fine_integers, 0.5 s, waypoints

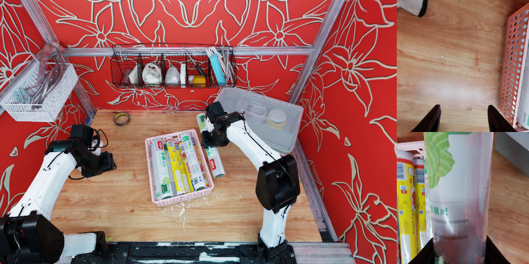R 396 -101 160, 32 24 -92, 25 -95 -16, 48. L 270 307 160, 28 -10 -96, 25 -95 17, 58. Camera -138 -59 874, 64 1 -77, 0 -100 -1
39552,-10109,15958,-28709,-3270,-5187,4765,27046,30665,16037,29449,4108,3961,5835

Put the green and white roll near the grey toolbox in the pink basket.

38219,1579,13991,-29180,-3157,-5658,3287,27047,30643,16037,29450,4097,3960,5782
